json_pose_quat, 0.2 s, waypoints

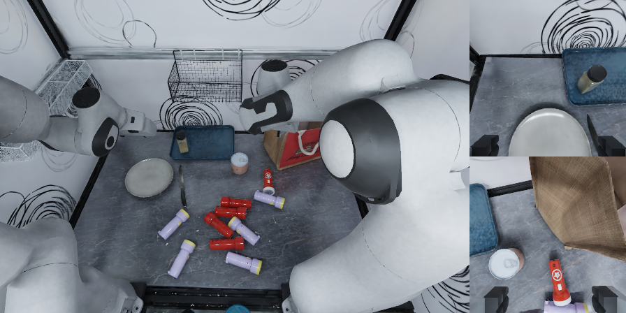R 515 -189 249, 10 -6 -99, -25 -97 3, 66. L 510 306 240, 42 -2 -91, -5 -100 0, 78. Camera -112 -72 878, 63 1 -78, 1 -100 0
{"right": {"position": [0.515, -0.189, 0.249], "rotation": [0.022, 0.990, -0.127, 0.051], "gripper": 0.066}, "left": {"position": [0.510, 0.306, 0.240], "rotation": [0.007, 0.977, -0.022, 0.213], "gripper": 0.078}}

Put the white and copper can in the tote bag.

{"right": {"position": [0.485, -0.133, 0.192], "rotation": [0.025, 0.988, -0.136, 0.073], "gripper": 0.078}, "left": {"position": [0.510, 0.309, 0.241], "rotation": [0.007, 0.977, -0.019, 0.214]}}
